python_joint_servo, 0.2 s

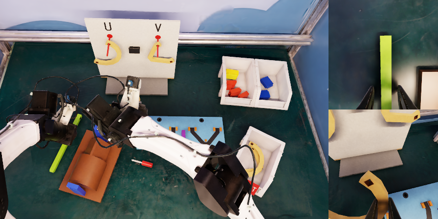R joints 54 133 115 -45 48 55, 414 52 128, 77 -20 -60, -25 -97 1, 13. L joints 0 102 57 -24 6 15, 367 281 17, 33 -10 -94, -29 -96 0, 35. Camera -2 -3 859, 48 -4 -88, -2 -100 3
right.servo_j([0.944, 2.316, 2.006, -0.777, 0.841, 0.962])
right.gripper.move(0.013)
left.servo_j([-0.008, 1.778, 0.988, -0.427, 0.109, 0.262])
left.gripper.move(0.035)

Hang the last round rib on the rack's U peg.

right.servo_j([0.956, 2.301, 1.901, -0.347, 1.015, 0.613])
right.gripper.move(0.000)
